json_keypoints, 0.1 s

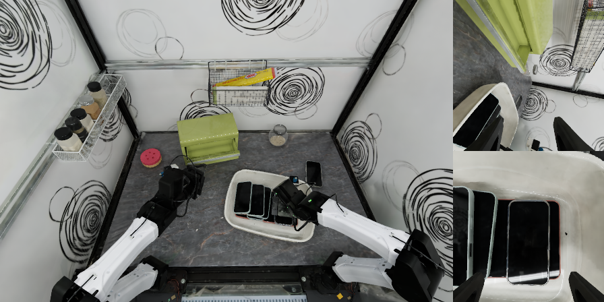R 235 -185 101, 46 -6 -88, -15 -99 -1, 93. L 311 142 238, 81 -47 -36, 31 -18 93, 52. Camera -126 64 887, 64 -1 -77, -2 -100 0
{"right": {"points": [179.1, -177.3, 207.1, 243.0, -129.2, 101.3, 226.3, -240.8, 100.7]}, "left": {"points": [214.1, 198.5, 281.5, 322.1, 135.6, 272.2, 299.6, 148.6, 204.6]}}

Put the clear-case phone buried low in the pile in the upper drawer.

{"right": {"points": [180.5, -174.3, 198.9, 247.3, -128.2, 93.8, 229.3, -240.7, 94.8]}, "left": {"points": [214.1, 198.4, 281.7, 322.2, 135.6, 272.2, 299.7, 148.6, 204.9]}}
